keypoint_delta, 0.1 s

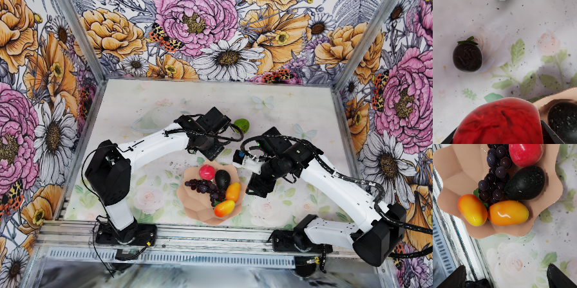R 137 801 335, -40 92 4, 38 13 91, 77. L -4 842 489, 19 92 34, 73 11 -68, 67. Camera 982, 2 86 51, 100 -2 0

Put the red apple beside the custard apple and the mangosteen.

R444495494572523487531509481 L520503575488499506528502488
